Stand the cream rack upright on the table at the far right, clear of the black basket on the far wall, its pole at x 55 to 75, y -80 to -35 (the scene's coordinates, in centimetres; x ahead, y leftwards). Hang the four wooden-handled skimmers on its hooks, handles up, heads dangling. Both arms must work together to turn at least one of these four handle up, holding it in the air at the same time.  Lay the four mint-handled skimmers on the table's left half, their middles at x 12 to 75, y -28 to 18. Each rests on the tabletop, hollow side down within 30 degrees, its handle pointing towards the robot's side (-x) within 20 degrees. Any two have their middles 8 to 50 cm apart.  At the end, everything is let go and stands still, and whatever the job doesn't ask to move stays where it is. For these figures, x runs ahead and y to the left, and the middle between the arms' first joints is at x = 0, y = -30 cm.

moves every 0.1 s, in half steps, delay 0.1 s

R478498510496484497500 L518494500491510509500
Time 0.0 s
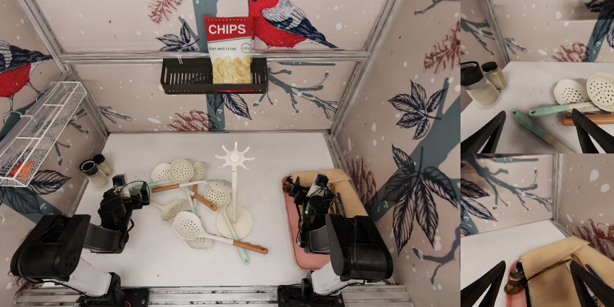C551 R578688368523515596596510476096 L408695368489526596599503510095

R454494520492468493500 L534488501482520518500
R434488525491454491493 L549476501478530524494
R424476528493448490493 L561470502476536529494
R418476519493444490493 L567484492471540532493
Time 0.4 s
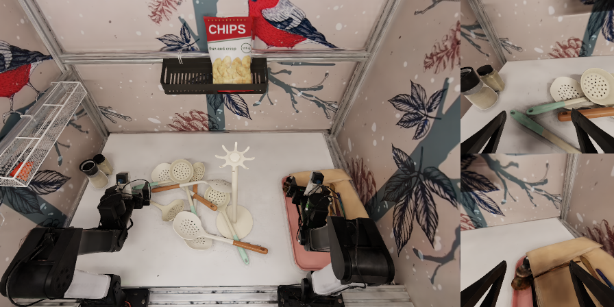C551 R571688371508518598599507491089 L413690368496531595599512501090

R417480511490442489500 L567498483467540534500
R414480502490440489495 L568500476466542534495
R413476495491440491500 L569496473468542535500
R415474485494438492495 L572490470472542534495
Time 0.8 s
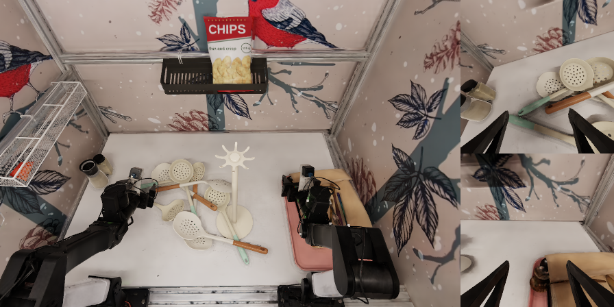C551 R560684372482523596598503518083 L423689366508545589594526479084

R416472478495438494500 L572488465474542535500
R416466469496438495494 L570488462476542534495
R420460463498438496500 L568486461478542533500
R422454453499438498495 L567484459481542534495
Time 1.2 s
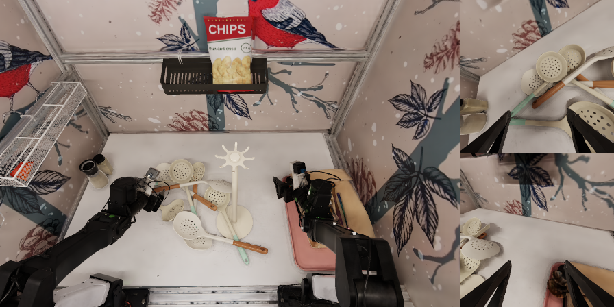C551 R548680369456525586589502545076 L435688361518558580582535456078

R426452447500438500500 L568482456483542533500
R430450438501438502495 L566482453483542533495
R432446433504438503500 L561480453484540532500
R452460446502454504500 L537484467490528525500
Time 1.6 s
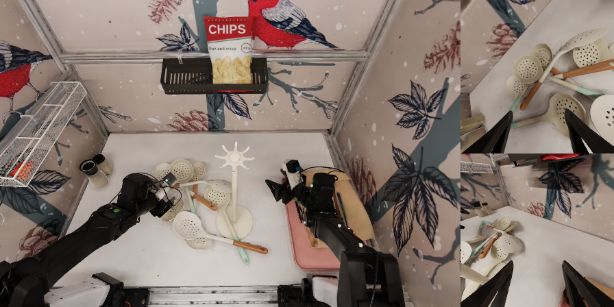C551 R538673362434524571573502568071 L447686354527568568564541434073

R454456442503454505500 L534490468492526524500
R455452435503454507500 L537496467491528527500
R464454444505460506500 L537494471493524521500
R465444437508458507493 L542490473493526521494
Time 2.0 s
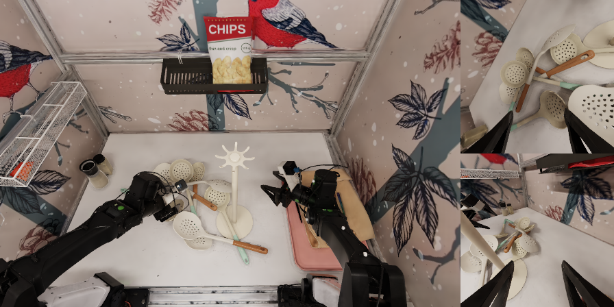C551 R532667355420522556558504581071 L454685349529574560548543424073

R466442430507456510493 L539492470493528523494
R471446436506460508500 L538490473494526520500
R472440429508460512500 L539492470494528520500
R474438424506458513500 L539494470493528523500
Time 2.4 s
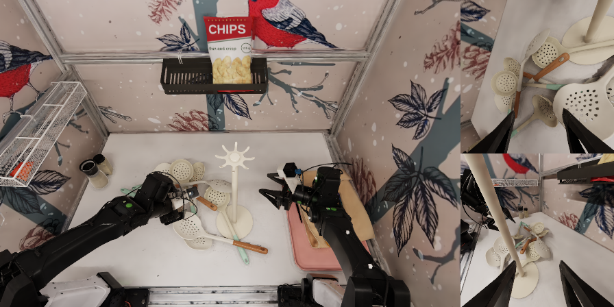C551 R528660347411517542543503590064 L461685344530579553533543416067

R478442426506460513500 L538494473494526520500
R486456447504472509500 L543494466493530523494
R492474466503482507500 L547496459492534526494
R496486478500490504500 L555498453492540529493
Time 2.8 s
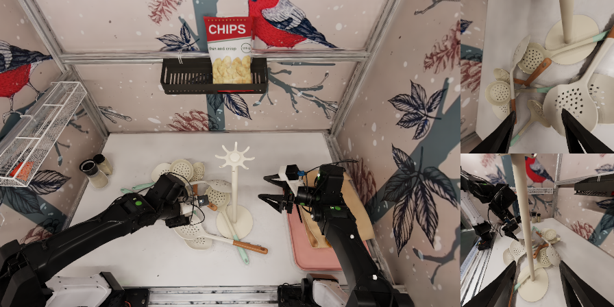C551 R525654340405512530530502595064 L469685339529585545514542410062

R498488486502492504500 L554502452492544529500
R498490487501494502500 L550506451492544530495
R499490489 L547508451492544530500
R500490491 L547508451492544529495
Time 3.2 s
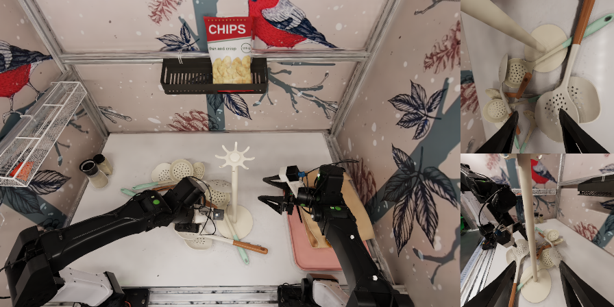C551 R525654339405512528528503596064 L479687331527590534487538408056

R500488496 L545508451492546529500
R499492498 L543510450492546529500
L542510449492546529500
L537514449492548529494
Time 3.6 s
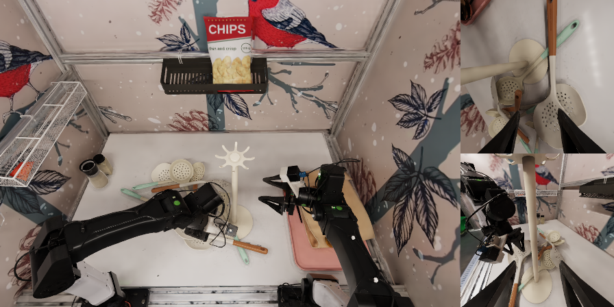C551 R525653338404511527527502596064 L488689324522594525462532413053

L535514448492548529494
L533514449490548529494
L532514447490550529500
L528514447487550528500
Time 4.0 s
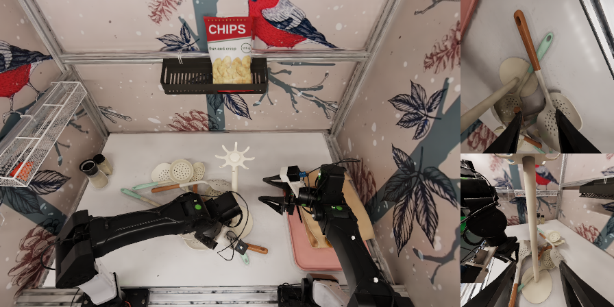C551 R525653338404511527527502596064 L496691318514597518439523424045

L520516446487548528500
L509512458488536521500
L505510460488534521494
L502508463490532520494
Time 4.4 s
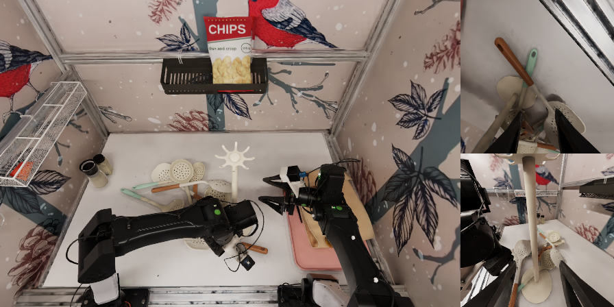C551 R525653338404511527527502596064 L500694313507599513424514437043

L507506463489532519500
L501506466490524516500
L497506470490522516500
L498504472490520516500
